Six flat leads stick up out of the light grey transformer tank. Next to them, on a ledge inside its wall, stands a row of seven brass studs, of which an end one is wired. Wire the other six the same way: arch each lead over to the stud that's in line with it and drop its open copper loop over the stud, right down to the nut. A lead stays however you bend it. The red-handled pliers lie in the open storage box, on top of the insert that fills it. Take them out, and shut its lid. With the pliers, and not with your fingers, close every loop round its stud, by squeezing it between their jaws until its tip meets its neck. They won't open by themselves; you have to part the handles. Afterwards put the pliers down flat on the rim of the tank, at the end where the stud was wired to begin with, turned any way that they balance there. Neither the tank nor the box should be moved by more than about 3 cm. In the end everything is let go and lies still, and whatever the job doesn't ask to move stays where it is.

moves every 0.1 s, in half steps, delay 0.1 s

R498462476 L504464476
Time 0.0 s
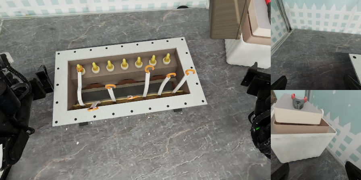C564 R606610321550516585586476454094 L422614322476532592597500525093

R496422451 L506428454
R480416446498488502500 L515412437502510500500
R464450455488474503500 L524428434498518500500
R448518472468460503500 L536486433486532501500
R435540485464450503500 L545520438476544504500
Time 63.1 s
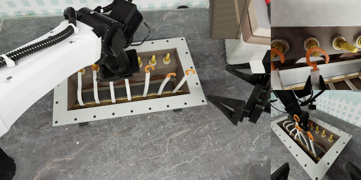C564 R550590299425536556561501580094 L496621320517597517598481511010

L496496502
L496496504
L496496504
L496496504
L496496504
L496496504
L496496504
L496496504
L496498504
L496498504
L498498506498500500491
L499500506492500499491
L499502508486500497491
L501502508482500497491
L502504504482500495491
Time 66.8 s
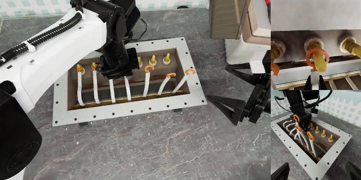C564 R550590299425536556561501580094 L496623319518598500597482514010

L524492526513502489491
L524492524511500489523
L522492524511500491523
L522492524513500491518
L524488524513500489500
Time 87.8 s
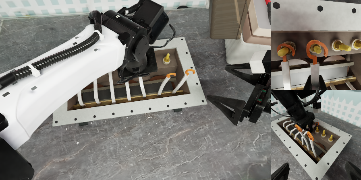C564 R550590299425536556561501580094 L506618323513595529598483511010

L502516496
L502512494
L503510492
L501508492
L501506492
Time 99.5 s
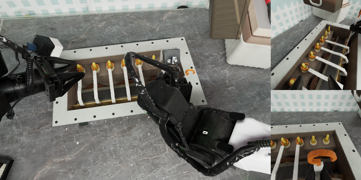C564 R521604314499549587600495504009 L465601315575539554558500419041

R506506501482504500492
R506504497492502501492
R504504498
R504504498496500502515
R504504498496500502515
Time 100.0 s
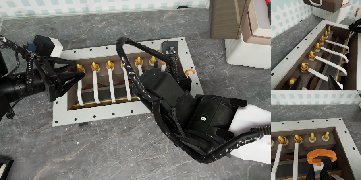C564 R521605314500554584600495503011 L465601315575539554558499419041

R504504498496500502512
R502504498
hold
hold
R498498500516500501500
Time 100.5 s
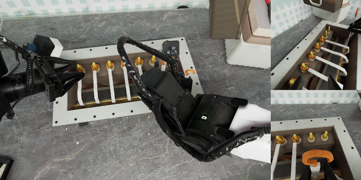C564 R522605314501555584600495502022 L465601315575539554558499419041

R498494502534502499500
R502494502550504498500
R502490504561506495500
R497480508566508498500
R495472510570510500500
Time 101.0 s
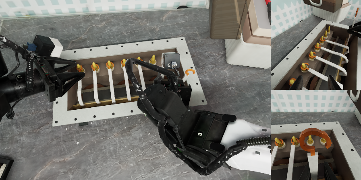C564 R522608315502535594600492501022 L465601315575539554558499419041

R498464506554508503500
R500456502538508507500
R502454500525506510500
R504472496515504507500
R505490492508502501500
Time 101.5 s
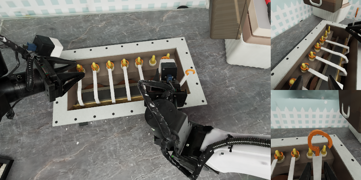C564 R521603317504513599600495496022 L465601315575539554558499419041

R505500490
R503508492
R502510494
R502508498
R500506498
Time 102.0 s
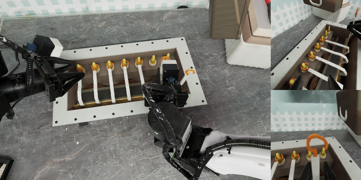C564 R522603316505511599600494495022 L465601315575539554558499419041

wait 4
R496500500
R492500499
R492500499500500500478
R494498499500500500478
R496496502500502500492
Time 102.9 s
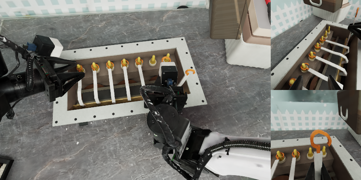C564 R521604315505511599600494496010 L465601315575539554558499419041

R498496502500502500492
R498496502500502500492
R498496502
R498496502
R497502510486502497492
R497508516470502494492
R499520516457500490492
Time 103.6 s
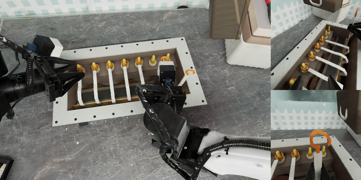C564 R521604316508515598599490493010 L465601315575539554558499419041

R499532512447498490492
R504544504441496489492
R506554499437496489492
R509558491435496489492
R511562487433496488492
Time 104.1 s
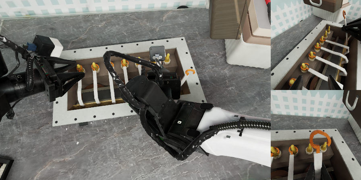C564 R520606321512542590598482496010 L465601315575539554558499419041

R511564485433498488492
R511566483433498490492
R512566479433498490492
R512568475431498490492
R512566473432498492492
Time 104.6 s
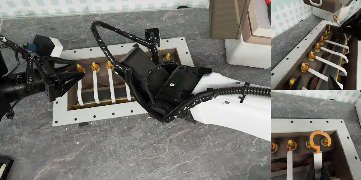C564 R519610324515566574597477501009 L465601315575539554558499419041

R512564471432500492492
R513564465432500492492
R513564463430500492492
R514562457430500492492
R514562455428500492492
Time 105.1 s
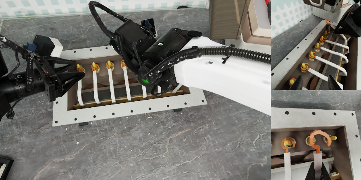C564 R519614327519583552597475506009 L465601315575539554558499419041

R514560451428500492492
R514558449428500492492
R515550445440500493492
R515542441454498496492
R510522455472498500492
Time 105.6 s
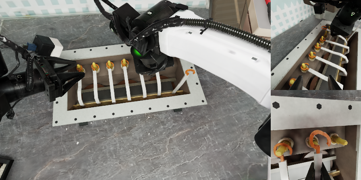C564 R519618328521592532596474510010 L465601315575539554558499419041

R506506472484500503492
R506506474484500503492
R506506476486500503492
R506506476486500503492
R506506476486500501492
R506506476486500501492
R506506476486500501492
R506506478488500501492
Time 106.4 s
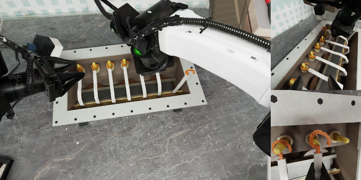C564 R519619327521593530596475511010 L465601315575539554558499419041

R505506482490500501492
R503504486492500501492
R503504490
R502502494
hold
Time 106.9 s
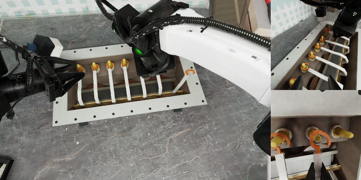C564 R520619324520595524596476512010 L465601315575539554558499419041

hold
R502498504
R499496506
R499496506
R499496506
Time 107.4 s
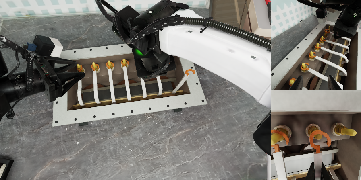C564 R520620324520595523596477513010 L465601315575539554558499419041

R499494506
R499494506
R499494506
R499494506
R499494506
R502494504
R502494504
R502494504
R500496504496500502492
R500498504490500505492
R496498504485500509492
R492502503481498512492
R494510501479498508492
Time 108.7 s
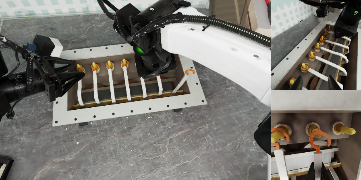C564 R520619323518596520597480513010 L465601315575539554558499419041

R494520499480498504492
R494526498480500500492
R496528496480500500492
R497530494478500500492
R495532492478500500492
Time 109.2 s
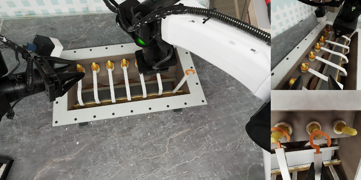C564 R520619323517598513597482515010 L465601315575539554558499419041

R494528498482500500492
R494524501488500501492
R494524499490500501492
R494524499492500501492
R494524499492500501492
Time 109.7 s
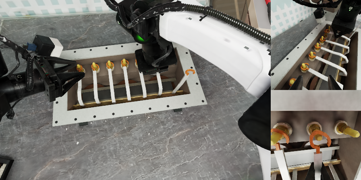C564 R520619323517598510597482515010 L465601315575539554558499419041

R494524499492500501492
R494524499492500501492
R494524499492500501492
R494522499492500501492
R494520499492500501492
R494514498
R496508496
R497504494
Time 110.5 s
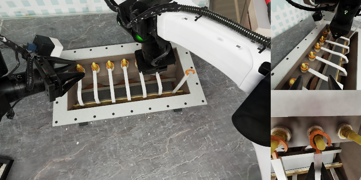C564 R520622324517598507597482516010 L465601315575539554558499419041

R499500494
R498500496
R500500496
R500500496
R500500496
R500500496
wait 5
R503504490498500498492
R505508484494498498492
R510508481492498495492
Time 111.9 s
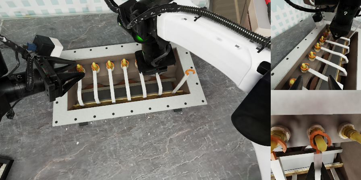C564 R520623323517598505597483516010 L465601315575539554558499419041

R512508477490496495492
R512508477490496495492
R512508477490496495492
R512508477491496493492
R509504483492496495492
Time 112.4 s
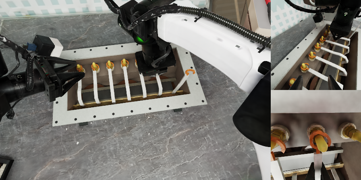C564 R520623323516599506597483516010 L465601315575539554558499419041

R507502487494496496492
R507500493496496498492
R504498498500498498492
R504498498
R504498498
R504498498
R504498498
R504498498
R504498498
R504498498
R504498498
R504498498
R502498498
R504498498
R504498498
R502498498
R502498498
hold
R502498496
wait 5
R500494502
R497488508
R497488508500500500530
R497490508500500500530
R495494510502500500522
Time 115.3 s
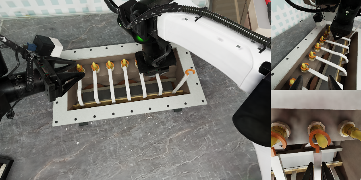C564 R521622322518598503596481519037 L465601315575539554558499419041

R488496519506502504500
R484498527509504507500
R482498529509504507500
R482502527515504507500
R488506521517504507500
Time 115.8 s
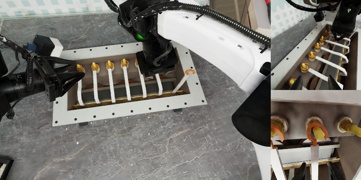C564 R520620323517598504596482519038 L465601315575539554558499419041

R491484509526504506500
R490446503536504507500
R482400504547504510500
R479378508553504514500
R487400511547506512500
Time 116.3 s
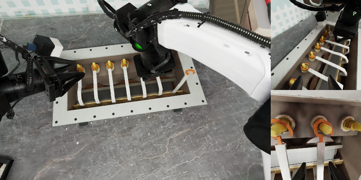C564 R517615320515597518597482518038 L465601315575539554558499419041

R499434510538506507500
R508462495544506508500
R512472479553506510500
R511464465565506517500
R496444474576504526500
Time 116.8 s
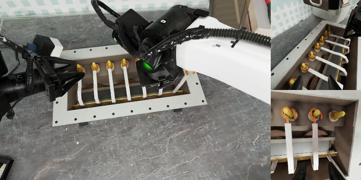C564 R521612312515592536596478517038 L465601315575539554558499419041

R493440483582506531495
R495444486582508531495
R497448484582510531495
R498446482582510533500
R502442480581510535500
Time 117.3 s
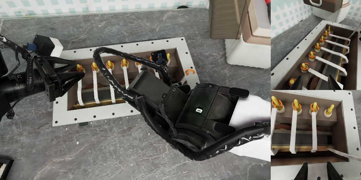C564 R522610300504572569597481515032 L465601315575539554558499419041

R506438478581512537500
R521438486579512539500
R533440491579512539500
R552442500579512539500
R558440507579510539500
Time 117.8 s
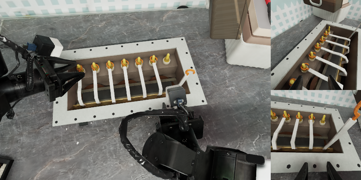C564 R528609293495539592598485512032 L465601315575539554558499419041

R548436520565510538500
R536428529557508539500
R525434540543508536500
R518444548532508529500
R508446551522504528500
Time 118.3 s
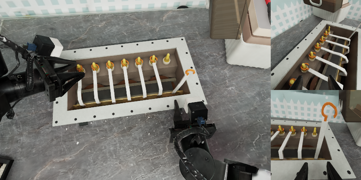C564 R535608298496515599599489506032 L465601315575539554558499419041

R498452546516500523500
R494462544512496521500
R488468543511496517500
R488470543511496517495
R488470543509496517495
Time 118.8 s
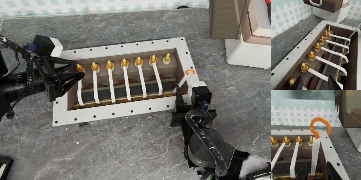C564 R535606306496512599600493505030 L465601315575539554558499419041

R492470529509496517500
R493470517509496515500
R493474507509498513500
R498474506509500513500
R499474506509500513500
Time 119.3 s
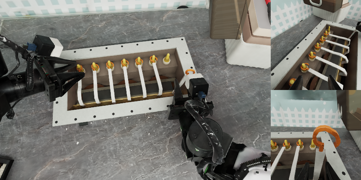C564 R534606309495512599600494506028 L465601315575539554558499419041

R499472506509500515500
R500474504509500513500
R500480502507500511500
R500486502503500506500
R502494502
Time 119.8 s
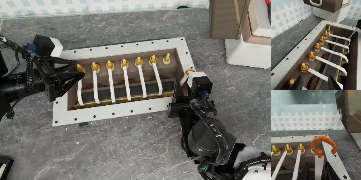C564 R534603310494508599600499506028 L465601315575539554558499419041

hold
hold
hold
hold
R500498498500500500473
R500500498500500500473
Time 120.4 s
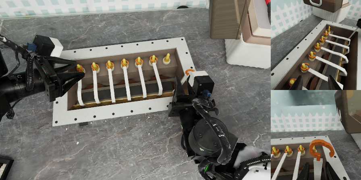C564 R534602310494508600600500506010 L465601315575539554558499419041

R500502498500500500490
R500502498500500498492
R500502500500500498492
R500502500500500498492
R500502500
hold
R499506508484494497492
R499508516470488494492
R498518520455484490492
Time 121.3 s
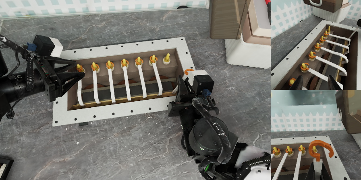C564 R533602311491513599600499509009 L465601315575539554558499419041

R497530518447482490492
R501542514441482489492
R503554508437480489492
R504562500435484487492
R507568493431486486492
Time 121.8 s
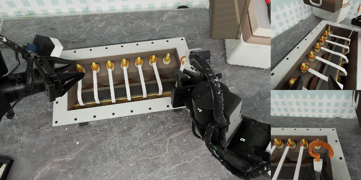C564 R532604317482541589598500520009 L465601315575539554558499419041

R507570489431492484492
R509570489431496484492
R509570487431498484492
R510568481431498486492
R510568477429500486492
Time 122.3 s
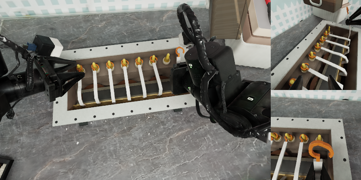C564 R531606321482567572598502522009 L465601315575539554558499419041

R512568473429500488492
R512566471431500488492
R513566467431500488492
R513562467431502488492
R511560467431502488492
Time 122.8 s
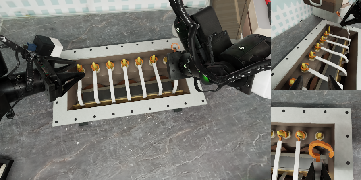C564 R531610325486586549598504521009 L465601315575539554558499419041

R511558463431502490492
R511558461431502490492
R510556457431502490492
R510554455431502490492
R508552451429500490492
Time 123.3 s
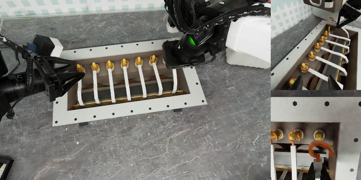C564 R531615328490597523598506518009 L465601315575539554558499419041

R508548449429500490492
R509540445443500491492
R509530443456500494492
R506514454474502498492
R505504470482502500492
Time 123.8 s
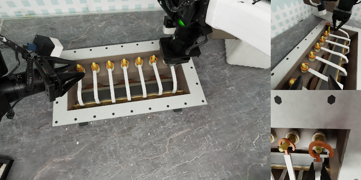C564 R530619329492600505598507516009 L465601315575539554558499419041

R504504472484502501492
R502506472484502501492
R500508472484502501492
R500506474486502501492
R500506474486502501492
R500506472484502501492
R500506474486502501492
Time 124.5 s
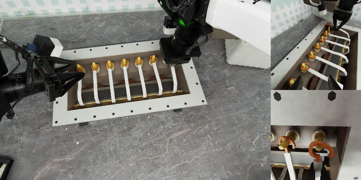C564 R531618328492600504598507516009 L465601315575539554558499419041

R500508478488502499492
R502510482490502499492
R501510488492502497492
R501510492
R500508496
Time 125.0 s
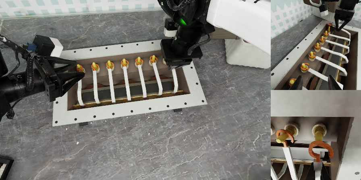C564 R531618326492600499599508515009 L465601315575539554558499419041

R500506500
R500504502
R500502504
R500502504
R498500504
